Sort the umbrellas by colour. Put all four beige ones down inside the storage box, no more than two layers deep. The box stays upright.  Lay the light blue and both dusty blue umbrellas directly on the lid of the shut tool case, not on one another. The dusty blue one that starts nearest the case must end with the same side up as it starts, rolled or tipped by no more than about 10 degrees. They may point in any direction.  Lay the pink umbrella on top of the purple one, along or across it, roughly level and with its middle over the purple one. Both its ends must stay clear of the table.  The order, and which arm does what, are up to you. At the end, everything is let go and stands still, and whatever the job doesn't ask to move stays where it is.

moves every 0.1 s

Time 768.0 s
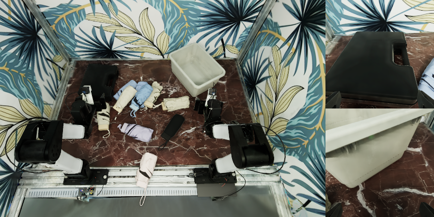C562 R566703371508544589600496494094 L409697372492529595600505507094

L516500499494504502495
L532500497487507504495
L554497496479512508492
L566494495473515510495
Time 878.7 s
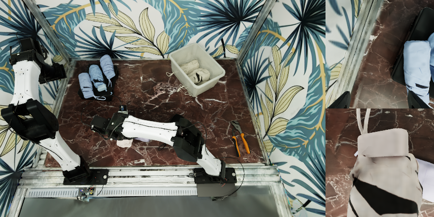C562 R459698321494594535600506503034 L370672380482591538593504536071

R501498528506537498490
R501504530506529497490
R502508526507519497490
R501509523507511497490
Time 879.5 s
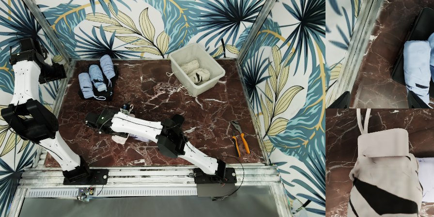C562 R457706327506594533596503474034 L370672380482591538593504536071

R501488516509502500490
R501488516509501500490
R501489514508501500490
R502493510506501499490
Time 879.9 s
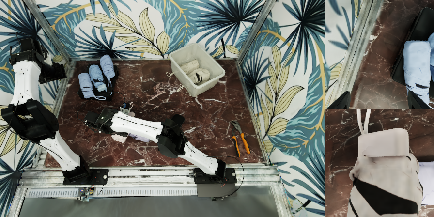C562 R457704329506593537596504473034 L370672380482591538593504536071

R501494507504500500490
R500496504
hold
hold
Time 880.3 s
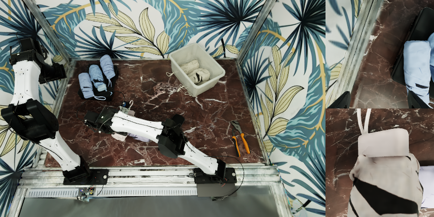C562 R457703330507591540596505473034 L370672380482591538593504536071

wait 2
R500505500
R501509501
R502516501
R502518502
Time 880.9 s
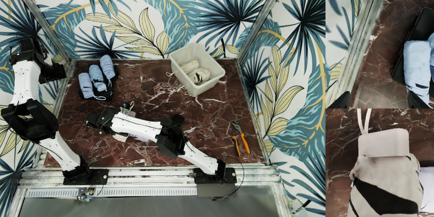C562 R458707330509591540596503473034 L370672380482591538593504536071

R500514502
R497509502
R497505501
R497502500
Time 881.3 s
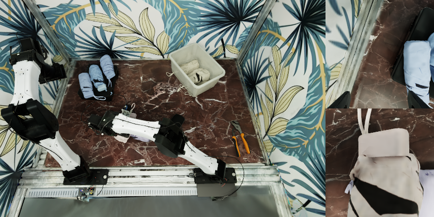C562 R458712330509591540596503473034 L370672380482591538593504536071

hold
R499497500
R500496499
R501496499
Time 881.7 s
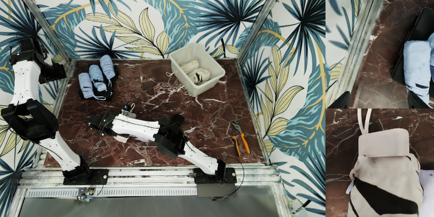C562 R457712331508591540596504473034 L370672380482591538593504536071

R501496499500500501528
R501495499500500501528
R501494499500500501524
R501496498
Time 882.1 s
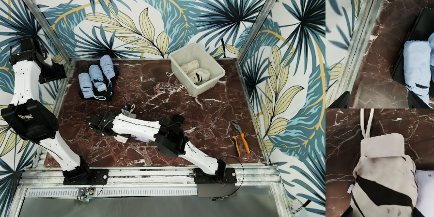C562 R457711331507591541596505473060 L370672380482591538593504536071

R501499498
R501502498
R500503499
R500502499
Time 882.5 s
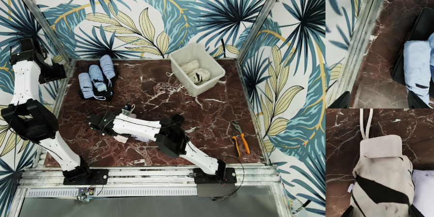C562 R458711331507591540596505473060 L370672380482591538593504536071

R499502499
R499502499
R499502499
hold
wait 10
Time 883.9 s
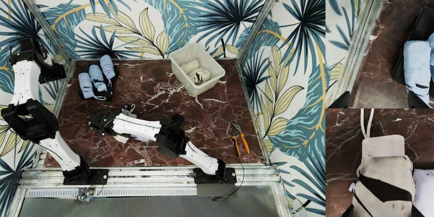C562 R457711331506591540596505473060 L370672380482591538593504536071

R501502500
R501502500
R500484498
R500466497
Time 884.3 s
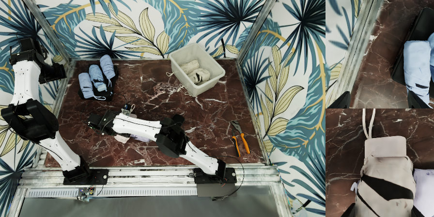C562 R456708331505591541596507473060 L370672380482591538593504536071

R497451485501499503500
R499449473502500505500
R502461464501499503500
R499458463502500506500
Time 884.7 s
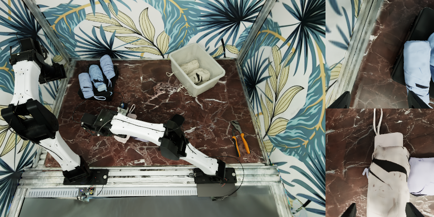C562 R454697325501591541596511474060 L370672380482591538593504536071

R499463477503501507500
R502471491503502506500
R505480499502502504500
R505486501502502502500
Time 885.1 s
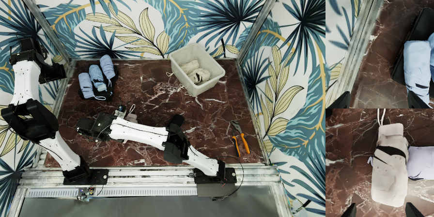C562 R452692320497591542596515475060 L370672380482591538593504536071

R505488501
R505488501
R505488501
R504490502
